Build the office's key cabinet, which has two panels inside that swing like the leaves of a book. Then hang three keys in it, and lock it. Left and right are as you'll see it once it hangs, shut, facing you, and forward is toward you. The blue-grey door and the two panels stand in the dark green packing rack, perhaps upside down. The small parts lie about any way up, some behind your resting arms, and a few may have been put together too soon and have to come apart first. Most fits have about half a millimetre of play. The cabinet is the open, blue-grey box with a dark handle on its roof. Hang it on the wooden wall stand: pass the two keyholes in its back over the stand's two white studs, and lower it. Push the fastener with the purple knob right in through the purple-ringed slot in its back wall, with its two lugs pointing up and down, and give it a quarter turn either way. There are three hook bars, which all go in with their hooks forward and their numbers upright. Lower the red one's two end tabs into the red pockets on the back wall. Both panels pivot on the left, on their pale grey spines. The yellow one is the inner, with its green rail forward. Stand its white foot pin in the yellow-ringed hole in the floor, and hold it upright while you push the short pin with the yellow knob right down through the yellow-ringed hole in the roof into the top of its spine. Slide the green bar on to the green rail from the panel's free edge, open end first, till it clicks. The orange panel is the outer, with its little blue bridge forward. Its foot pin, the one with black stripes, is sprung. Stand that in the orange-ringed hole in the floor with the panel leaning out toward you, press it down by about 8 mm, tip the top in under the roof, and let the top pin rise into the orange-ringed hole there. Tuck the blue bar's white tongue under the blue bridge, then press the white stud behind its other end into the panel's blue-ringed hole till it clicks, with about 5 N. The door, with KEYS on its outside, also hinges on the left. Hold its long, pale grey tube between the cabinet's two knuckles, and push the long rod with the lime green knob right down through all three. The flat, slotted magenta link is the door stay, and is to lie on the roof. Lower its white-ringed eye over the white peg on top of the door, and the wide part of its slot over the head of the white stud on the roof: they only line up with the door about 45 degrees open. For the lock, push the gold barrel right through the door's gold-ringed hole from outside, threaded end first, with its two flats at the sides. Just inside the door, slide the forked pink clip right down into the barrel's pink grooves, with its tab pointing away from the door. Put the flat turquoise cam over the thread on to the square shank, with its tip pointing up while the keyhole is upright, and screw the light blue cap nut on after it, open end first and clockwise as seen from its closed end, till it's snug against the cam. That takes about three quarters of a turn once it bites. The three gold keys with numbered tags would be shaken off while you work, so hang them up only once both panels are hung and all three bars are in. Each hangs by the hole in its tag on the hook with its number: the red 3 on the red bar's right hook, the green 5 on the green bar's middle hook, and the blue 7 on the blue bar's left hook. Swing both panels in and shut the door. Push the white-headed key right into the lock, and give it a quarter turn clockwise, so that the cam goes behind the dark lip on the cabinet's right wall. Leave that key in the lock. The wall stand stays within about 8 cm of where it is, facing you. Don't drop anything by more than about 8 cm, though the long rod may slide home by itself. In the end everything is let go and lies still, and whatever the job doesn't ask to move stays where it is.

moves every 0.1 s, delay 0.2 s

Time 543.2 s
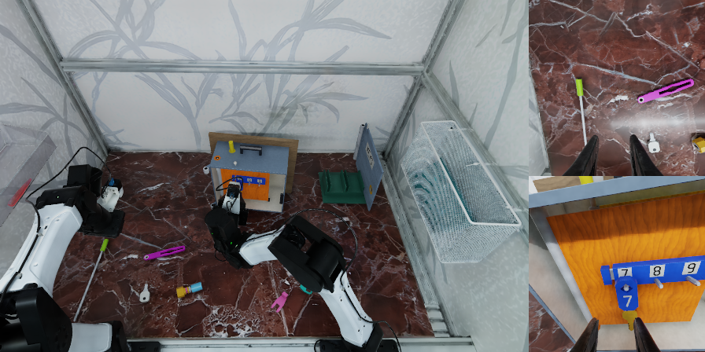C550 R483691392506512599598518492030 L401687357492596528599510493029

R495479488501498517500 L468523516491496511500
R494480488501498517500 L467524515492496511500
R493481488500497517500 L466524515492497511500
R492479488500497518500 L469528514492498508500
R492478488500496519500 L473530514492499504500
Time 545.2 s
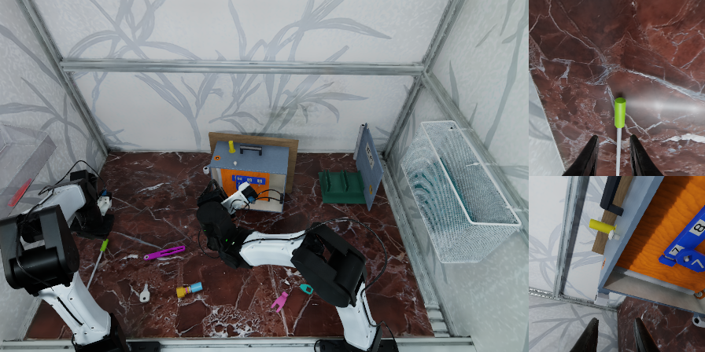C550 R472670384485508598533594497030 L379714365482598502598518499029

R494478488498496514500
R495477488498496513500
R496477489499496511500
R496476489499497511500
R496476489500497510500
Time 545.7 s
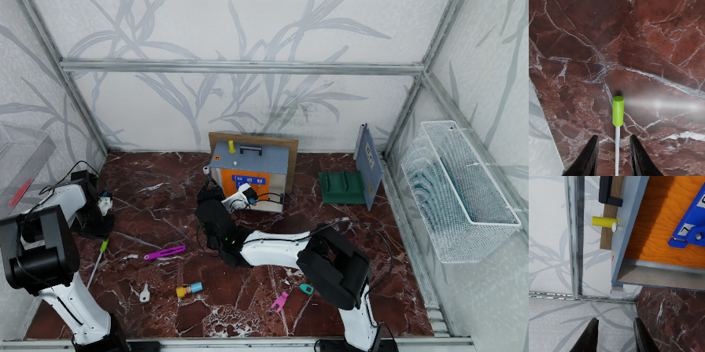C550 R470667383481508598517598495030 L379714365482598502598518498029

R496477489500497509500
R498480490500497506500
R499481491500498504500
R500482492501498503500
R500483492501498502500
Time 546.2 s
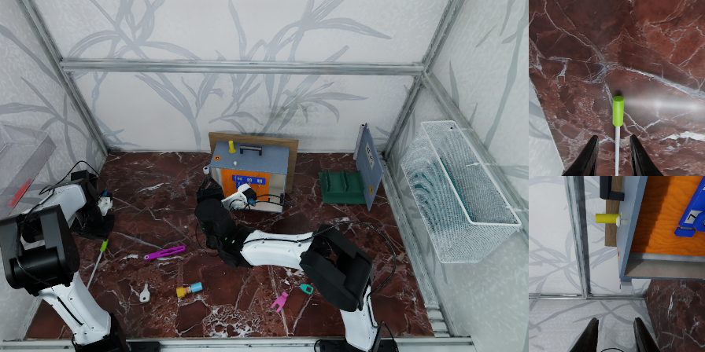C550 R469665382479507597510599495030 L379714365482598502598518498029

R500483492501498502500
R500483492
R500485493
R500493496
hold
